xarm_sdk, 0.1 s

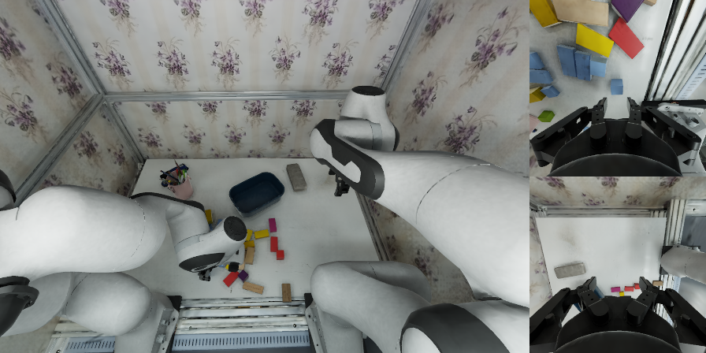R 328 -314 309, -3 -2 -100, -100 1 3, 85. L 141 141 77, 0 43 -90, -100 2 1, 40. Camera -124 -66 895, 64 -2 -77, -2 -100 1
right.set_servo_cartesian([328.5, -313.9, 309.1, 178.5, -1.1, -90.5])
right.set_gripper_position(850)
left.set_servo_cartesian([140.7, 140.7, 76.6, 179.4, 25.7, -91.7])
left.set_gripper_position(402)

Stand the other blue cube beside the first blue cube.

left.set_servo_cartesian([141.8, 140.8, 68.4, 179.5, 25.8, -91.6])
left.set_gripper_position(401)
